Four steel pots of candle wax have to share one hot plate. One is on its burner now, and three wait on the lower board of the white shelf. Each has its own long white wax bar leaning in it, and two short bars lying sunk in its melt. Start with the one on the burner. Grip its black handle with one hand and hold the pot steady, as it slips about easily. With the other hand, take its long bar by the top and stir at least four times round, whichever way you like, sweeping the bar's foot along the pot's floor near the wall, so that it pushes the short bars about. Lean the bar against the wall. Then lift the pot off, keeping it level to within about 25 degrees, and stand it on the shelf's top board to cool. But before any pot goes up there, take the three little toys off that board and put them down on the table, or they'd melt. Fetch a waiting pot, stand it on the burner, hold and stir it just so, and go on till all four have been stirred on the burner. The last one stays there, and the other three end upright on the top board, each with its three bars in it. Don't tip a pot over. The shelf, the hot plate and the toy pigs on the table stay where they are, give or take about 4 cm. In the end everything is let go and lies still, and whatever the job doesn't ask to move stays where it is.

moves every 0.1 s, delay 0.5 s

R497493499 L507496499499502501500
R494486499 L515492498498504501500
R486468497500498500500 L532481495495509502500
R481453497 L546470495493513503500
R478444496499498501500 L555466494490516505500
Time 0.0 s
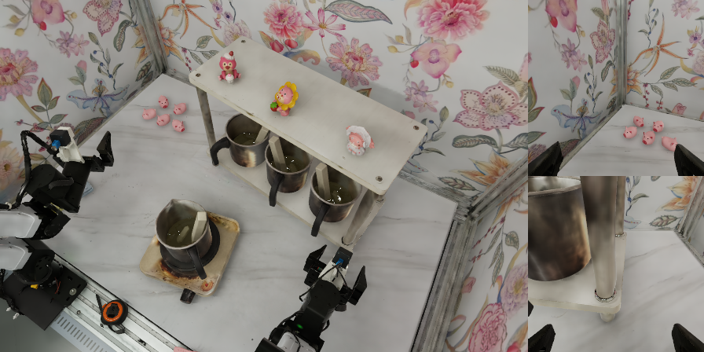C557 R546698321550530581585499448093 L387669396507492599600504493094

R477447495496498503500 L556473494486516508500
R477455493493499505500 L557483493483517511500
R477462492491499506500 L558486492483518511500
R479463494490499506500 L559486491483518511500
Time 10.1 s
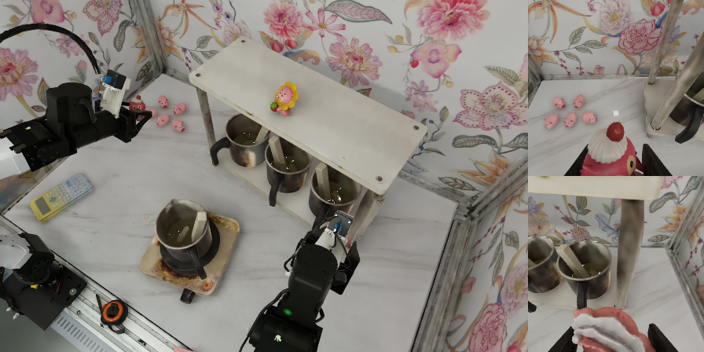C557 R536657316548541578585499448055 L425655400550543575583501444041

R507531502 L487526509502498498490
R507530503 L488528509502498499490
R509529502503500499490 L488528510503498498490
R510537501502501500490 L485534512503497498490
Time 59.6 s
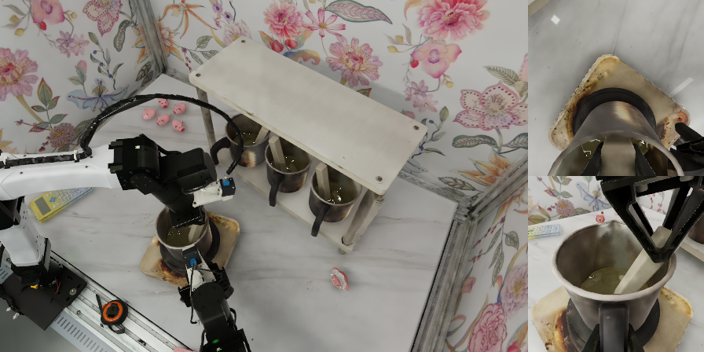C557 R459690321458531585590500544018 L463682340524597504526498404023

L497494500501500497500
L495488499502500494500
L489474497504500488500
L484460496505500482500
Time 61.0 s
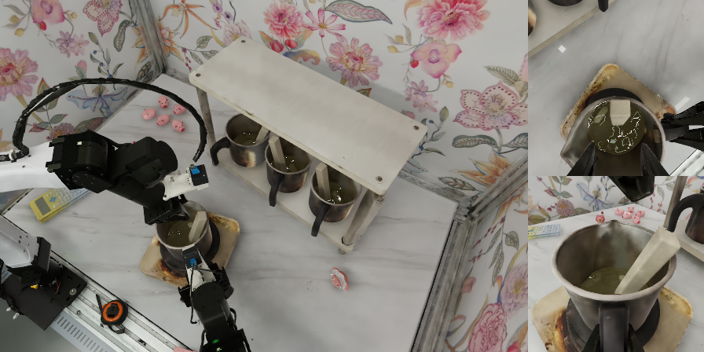C557 R459690321458531585590500544018 L455668338543590510525498403038

R500488500 L466489522506495487500
R500488500 L479492515504498489500
R501477500504501502490 L479492513504499489500
R502465501507501503490 L477492513504499488500
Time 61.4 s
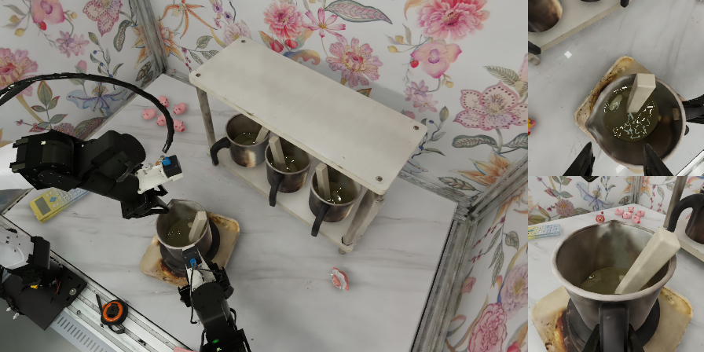C557 R459690321458531585590500544018 L442666345550585517532500405044

R503454502509502503490 L468492517504497488500
R502454504510502504490 L478491511504499489500
R506443505512505504490 L481490510504500488508
R512431506514508505490 L481494511504500488508
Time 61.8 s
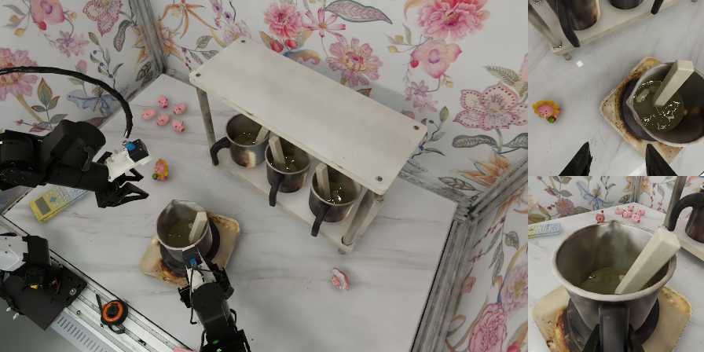C557 R460690320458532585590500544018 L432663352556579525539502408046

R517419506516511506490 L473495516505498487500
R513423508518509507490 L484493510505500489500
R507431510518506507490 L497493502504504491500
R512432507516508507490 L514496499505503491500
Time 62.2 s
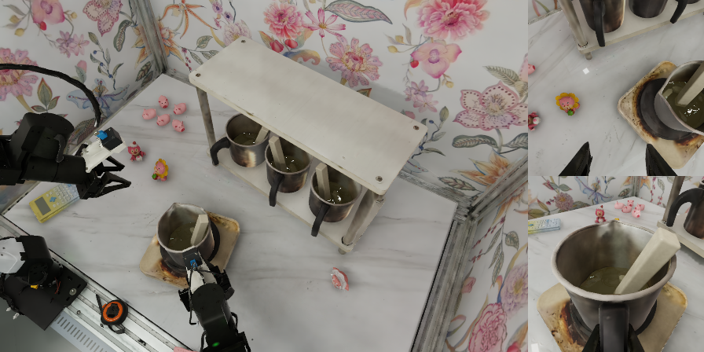C557 R461688318459536584590500543018 L421661357560573532545502411050

R519426505515511506490 L521500502506498490500
R517424506517510507490 L518500503505496491500
R511426508520508508490 L511495506504495492500
R513425507519509507490 L511492512506491490500
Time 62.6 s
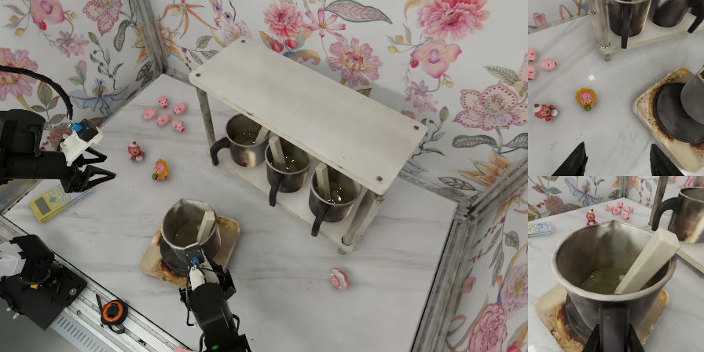C557 R465680317466536587593499537018 L412659362563567539552501414054

R511433505517508507490 L510494510506492491500
R518422503517511506490 L523499505505491491500
R514424505520509507490 L519496505504492492500
R520417504520512507490 L528497504505491491500
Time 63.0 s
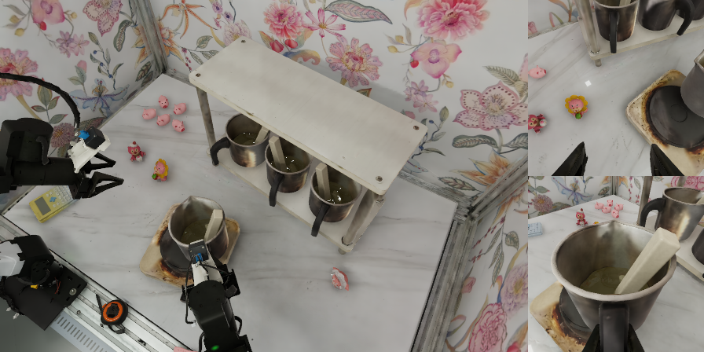C557 R469675316472539588595499531018 L417662361566564538550501413054

R515426505520509507490 L518497508504491492500
R521422502518512506490 L526502506504489493500
R516430503519509507490 L518498507503491493500
R513434503519508507490 L514496507503492493500
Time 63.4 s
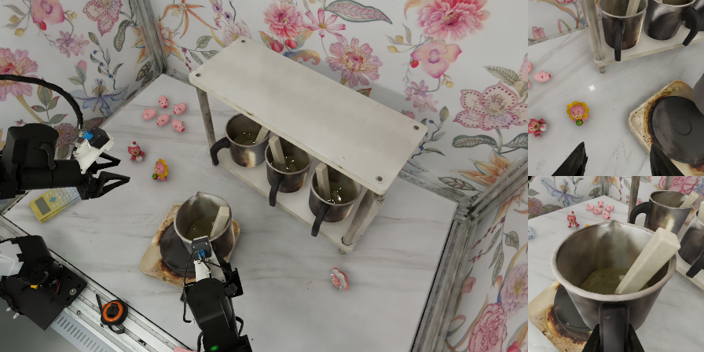C557 R472670315478542588597498525018 L422662360567560543553502415054

R517428502519510506490 L520496506504491492500
R523420499518513506490 L531498503505489491500
R520421501519512506490 L528500501503491492500
R516429503520510506490 L515497505502492492500
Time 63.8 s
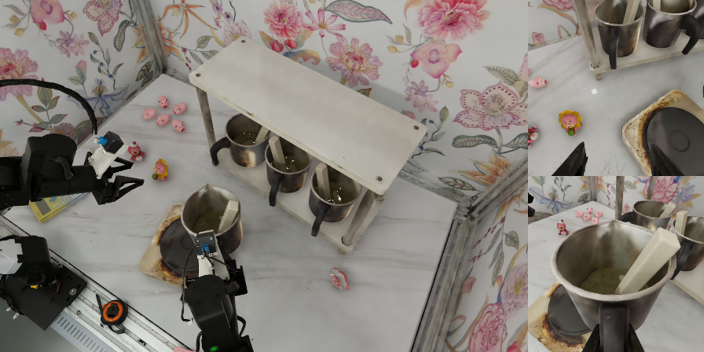C557 R476663315485541590598497518018 L429665360565560548557504418054

R518434502518511505490 L516493507503490491500
R516442501516509505490 L515488505504492490500
R522430500516512505490 L528494502504491491500
R527420498518515505490 L536494501504490490500
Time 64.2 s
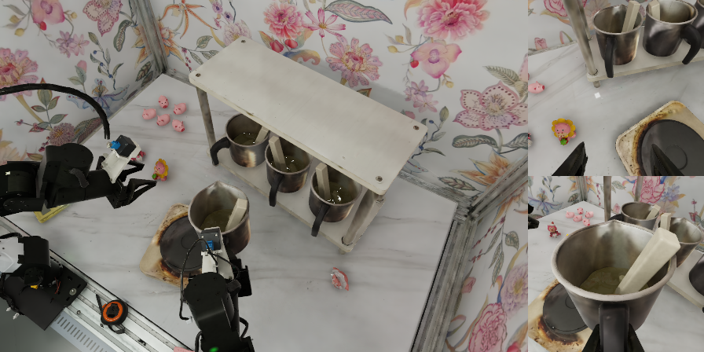C557 R480656313492541591599496511018 L437667358563558552560506420054

R523425499518513505490 L530489503504491489500
R526424498519514505490 L532487503504490488500
R521438498517512505490 L521483505504491488500
R524435497515514504490 L531485503504489488500
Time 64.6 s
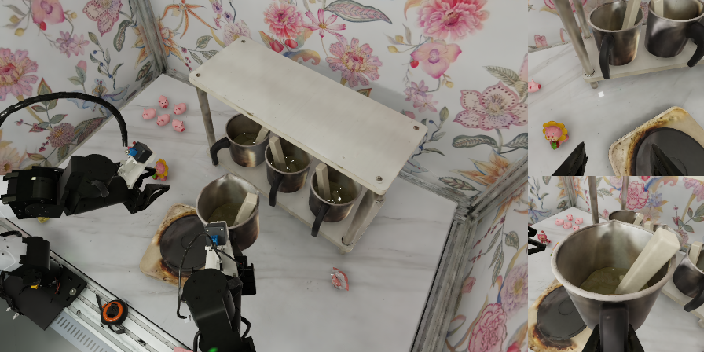C557 R484651313498542591600496505018 L441670359559557557565507424054

R527429495515515503490 L536490500504489488500
R532421494516517503490 L543493500504488488500
R528429494518515503490 L530492502503490489500
R521443495517512503490 L516488504502492490500
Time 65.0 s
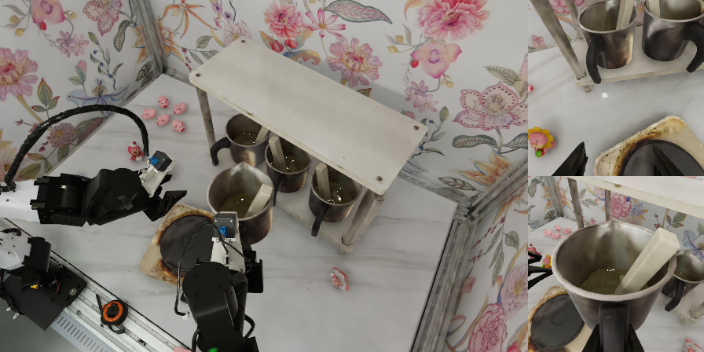C557 R489641312507540591600496495018 L450672358557554562569509428054

R521446494515512503490 L519487503503491489500
R526440493513514502490 L532490501504490489500
R533426492515517502490 L543496498504489490500
R528432492518515502490 L529498499503491492500
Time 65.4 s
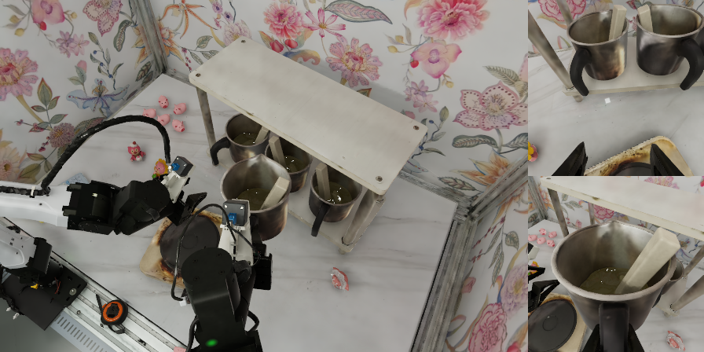C557 R495630311517541590599495484018 L462675356554551567574509433054

R521444492518511502490 L514493502502493492500
R519451491515511501490 L516491502502491491500
R522447491513512501490 L530493500503490491500
R527436491515514501490 L542499498503489492500
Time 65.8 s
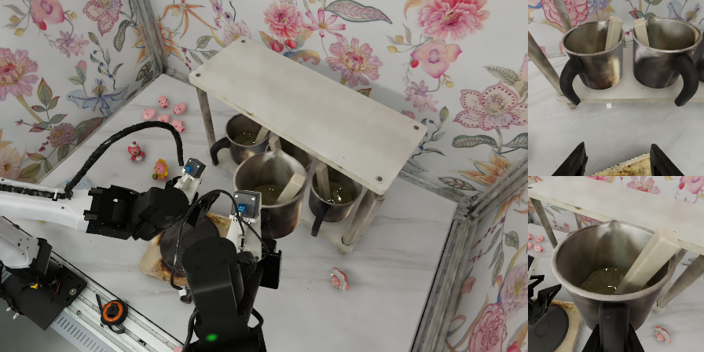C557 R500624311524543587597494476018 L471675356552547572578508438054

R524440491517513501490 L528504497503491495500
R520449490516511500490 L521505499503491496500
R515459491514509500490 L518502500503491496500
R513463494513508500490 L522500500503491495500
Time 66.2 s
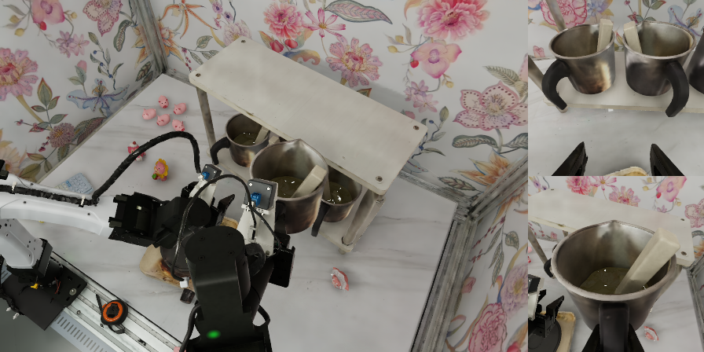C557 R504617309531543585595493469018 L479674356549543576582506443054

R513462496515508500490 L519502499502492496500
R513461495516508500490 L513504499502493498500
R512460494517507500490 L508503500502494499500
R511460494517507500490 L506502501502494499500
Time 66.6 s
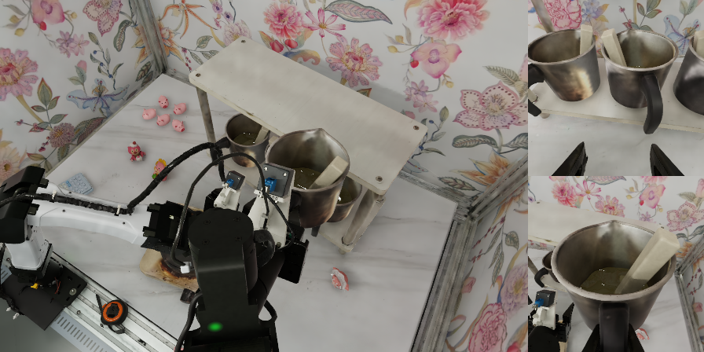C557 R508610308537542583592494462018 L490677354546540580586505449054

R510461495517506500490 L505502501502495499500
R510462496517506500490 L505502500502495499500
R509463496517506500490 L505503500502496499500
R509463497517506500490 L505503499502496499500
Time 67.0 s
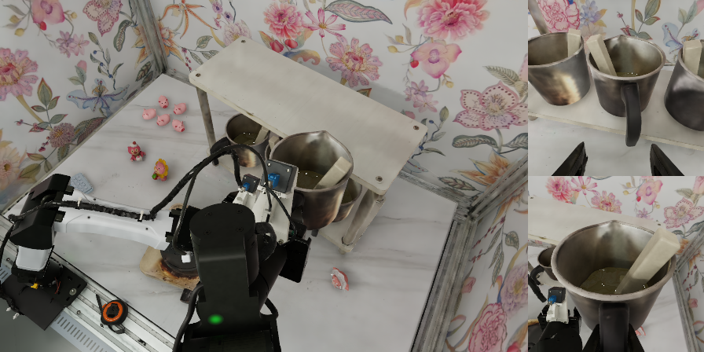C557 R509609308538544581592493460018 L497678353543538582588503453054

R507465497516505500490 L504503500501496499500
R505469499515504500490 L502502500501496499500
R503475501513502500490 L499502500501497499500
R501481503510500501490 L497502500501497499500
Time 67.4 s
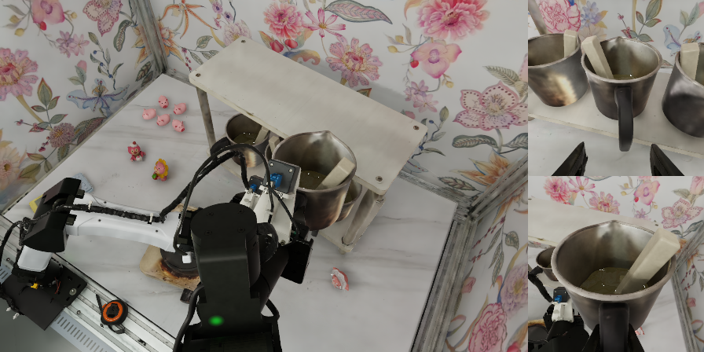C557 R510609307540543581591493459018 L500678353541537584589503455054

R499486504507499501490 L497502500
R498492505504499501490 L498502501
R497496505 L498502501
R497500504 L499501501
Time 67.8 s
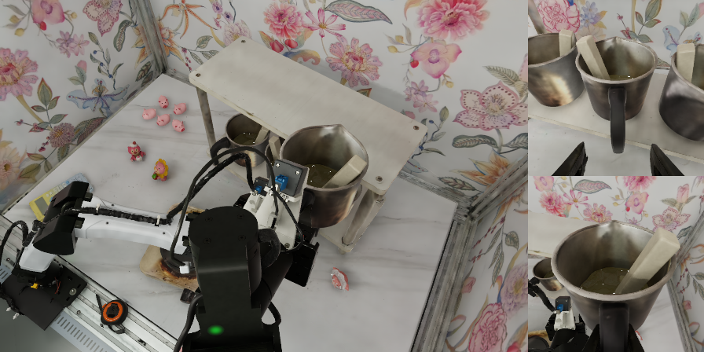C557 R512603306544536582589495454018 L502679353539536584590503457054

R498502504 L499501500
R498503503
R498503503
R498502502
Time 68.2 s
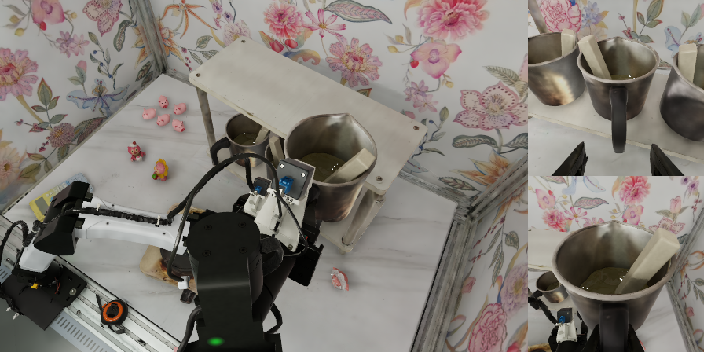C557 R513600306544531584589499454018 L501679353538536585591503458054

R498502501
hold
hold
hold
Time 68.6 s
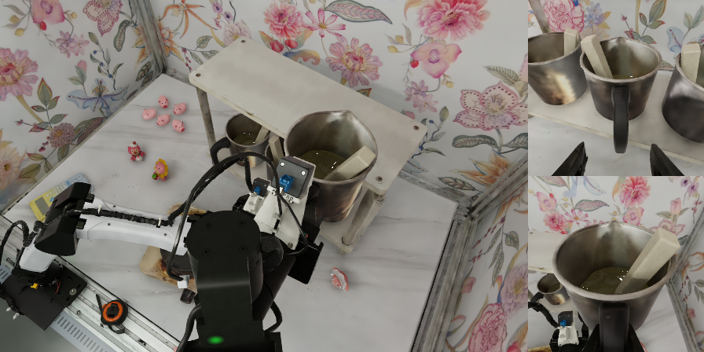C557 R513600307544531584589499454018 L501679353538535586591503459054

hold
hold
R504501503 L502501505
R508502507 L505503509501501500500
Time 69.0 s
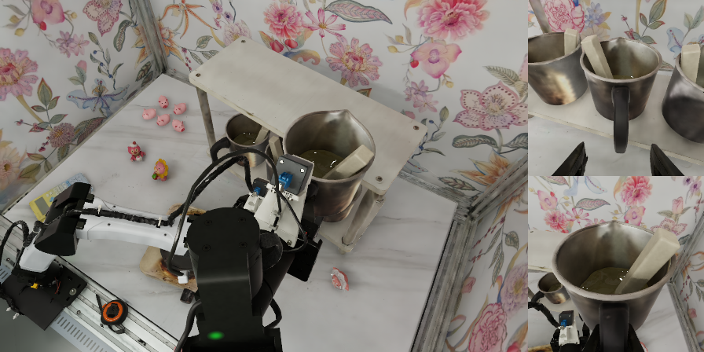C557 R512600307544531584589499454018 L501679353538535586591502459054

R517503518 L507504513
R524504529 L510505516502501499500
R519505531 L508505517
R517506537500495498490 L508506518
R517506539501494498490 L509505517
R521503541502494498490 L511504517501502499500
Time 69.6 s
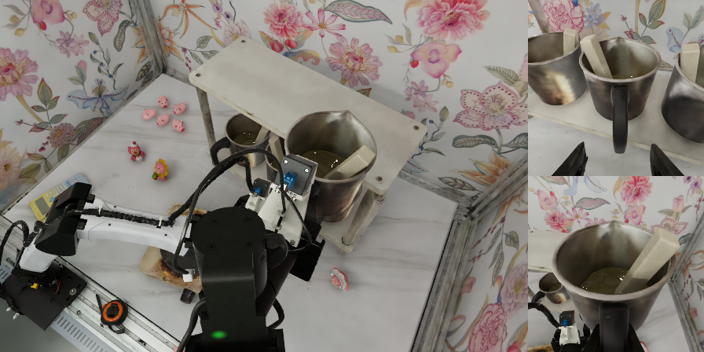C557 R515600308544532584588501453018 L502679353538534586591503458054

R516501531502496498490 L510502513
R516500532502495498490 L510501512500502498495
R517498532503495498490 L511500511500502497495
R523495536504495498490 L512500512499502497500
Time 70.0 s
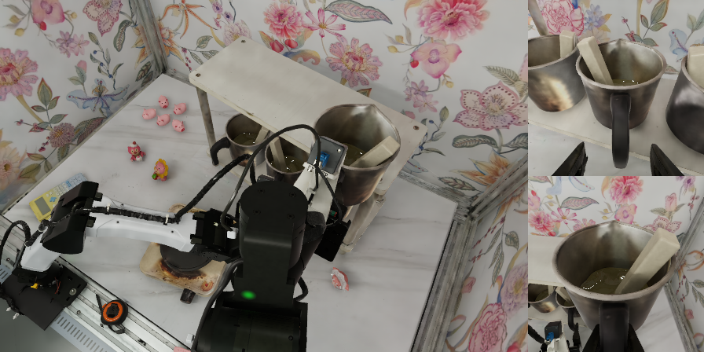C557 R523602316546534582587500451018 L503681358537533587591504460054

R518492528504497497490 L509500510499502498500
R517489528505496497490 L508500510499502498500
R518486528506496496490 L508500509499503498500
R521483530507496496490 L509500509500503498500
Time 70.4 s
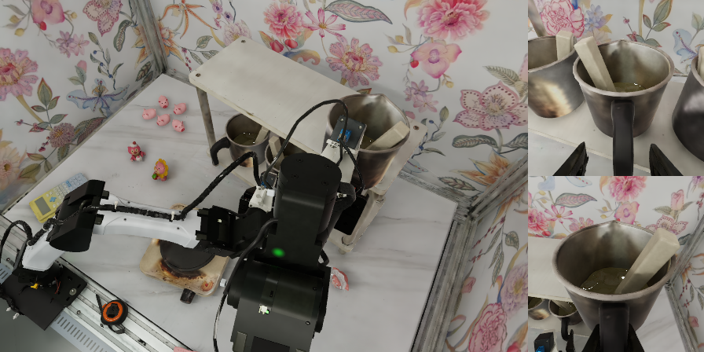C557 R530606325545536582588500452018 L505683361536531588592505460050

R520492527507497496490 L508500507499503498500
R514503522506497497490 L507500506
R505508513505497497490 L506499504499502498500
R500510508504496497490 L506498503
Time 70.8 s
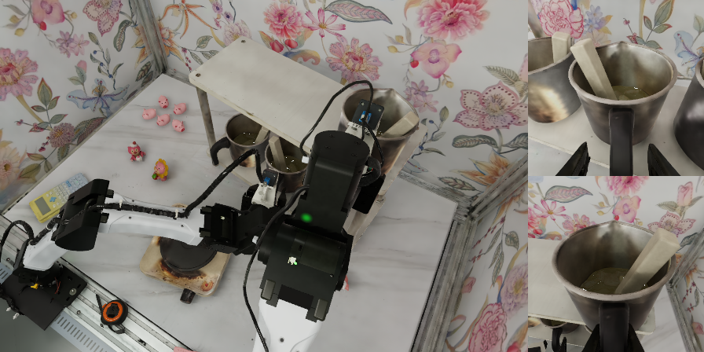C557 R538610334544538581588500452018 L506683363536531588592504461050

R498507503504497497490 L506499503
R496508498502497498490 L505499503
R495506496501497499490 L504499503499502499460
R496505497500497499490 L503499502499502499460
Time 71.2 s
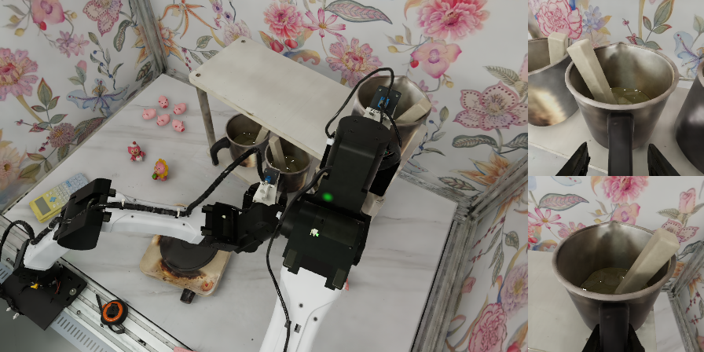C557 R544612341545536582587501451018 L506684365537531588592504460050

R496504497499497499490 L502499501500501500469
R496504497499497499490 L501499500500501500484
R496504496 L501499500500501500484
R496504496 L501500500500500500484
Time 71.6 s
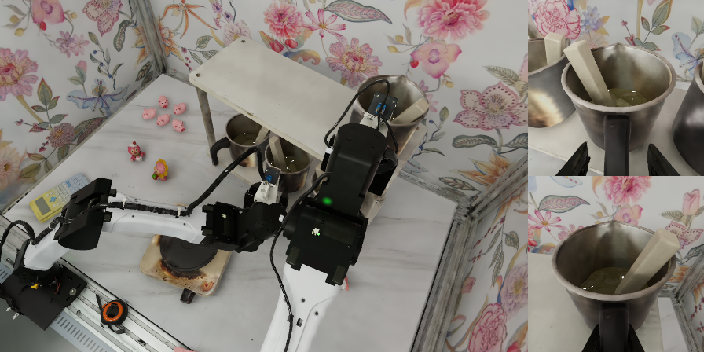C557 R545614343545531583588501452018 L507684365538531587591503459031

R496503496 L501495499
R496503497 L501491499
R497503499 L501488498
R498503499 L500488498
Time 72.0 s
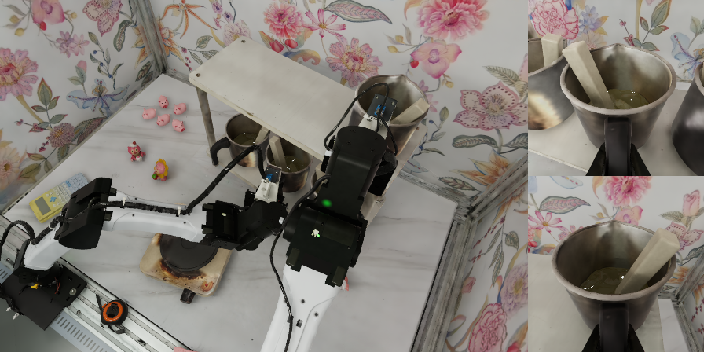C557 R545614343545531584588501453018 L508684365539531587591503459018

R499503499 L500485498
R499503499 L500483498
R499503499 L500481498
R499503499 L500479498501499497490
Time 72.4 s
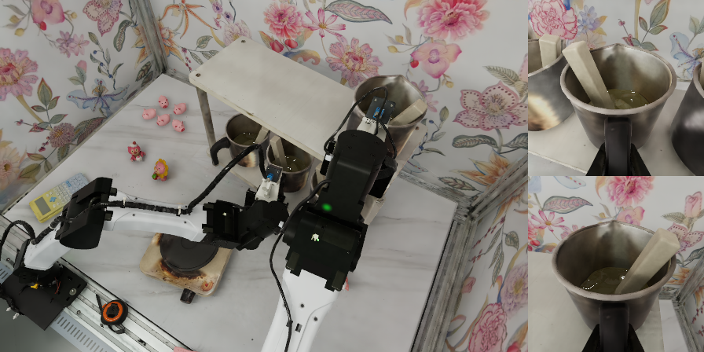C557 R544614342544530585589500454018 L508683366539532587591503458018

R500503499 L499479498501498497490
R500503500 L499479498502498496490
R500503500 L499480499502498496490
R500503500 L498480499502498495490
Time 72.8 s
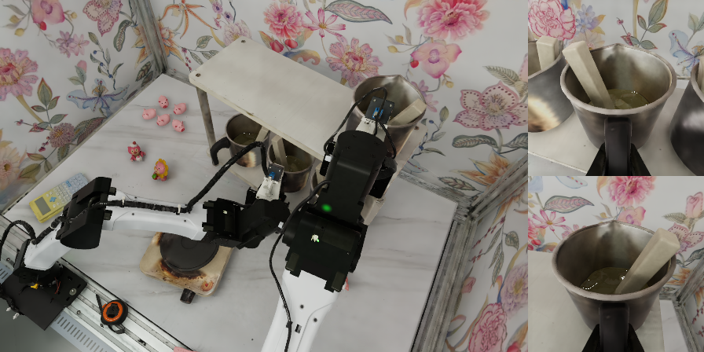C557 R544614342543530585589500454018 L509683365539533586590505457018

R501503500 L498480499502498495490
R501503500 L498481499502498495490
R500503500 L498481499502498495490
R500503500 L498481500502497495490
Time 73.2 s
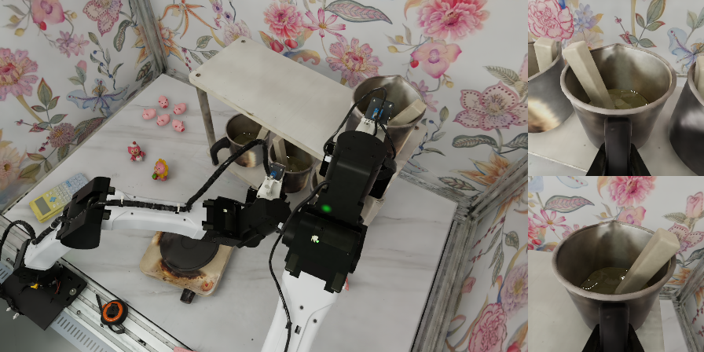C557 R544614342543530585589500455018 L509682365539534585590506456018

R500503500 L498482501502497495490
R501503500 L498482502502497495490
R501503500 L498482502502497495490
R500502500 L498482502502497495490
R500503500 L498483502502497496490
R500503500 L498484502502498496490
R500503500 L498487501501498497490
R500502500 L499491500
R500502500 L500492500
R500502500 L500494499
R500502500 L500496499
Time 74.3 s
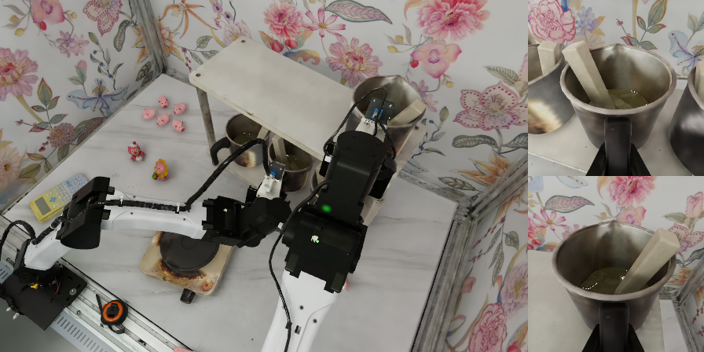C557 R544614342543530585589500455018 L509681366538533586591505458018

R500502500
R500502500
R500502500
R500502500 L500502499
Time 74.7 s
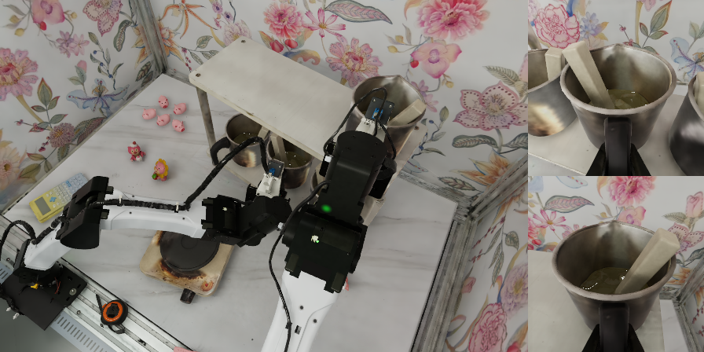C557 R544614342543530585589500455018 L508679366538532587591504459018

R500502500
hold
R500502500
R500502500499500501533 L497501496
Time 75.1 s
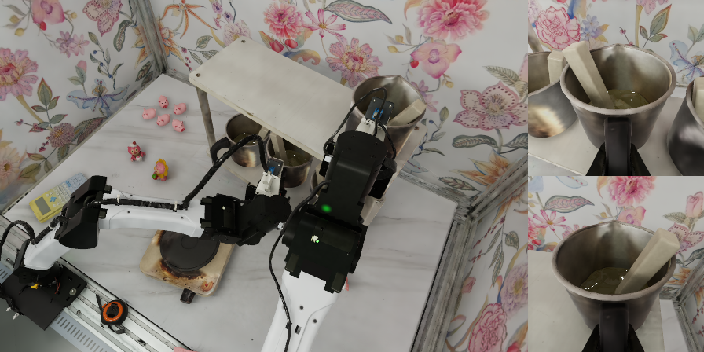C557 R544614342543530585589500455018 L508678366538531587591504459018

R500502500499500501533 L494501492
R500502500499500501527 L484502480
R500502500 L475504471
R500503501 L477508475
R497502494 L477509474
R494502488 L474511475
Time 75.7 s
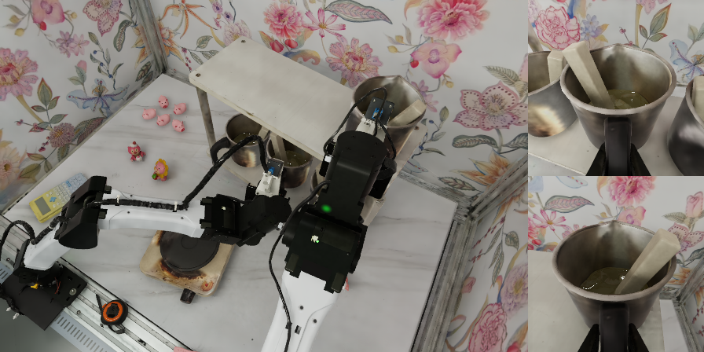C557 R544614342543530585589500455048 L508677365538531587591503459018

R492501485 L471515477501498503490
R487501476 L468514480501498504490
R484505469 L468514479502498503490
R481509464497500502500 L466514478502499504490
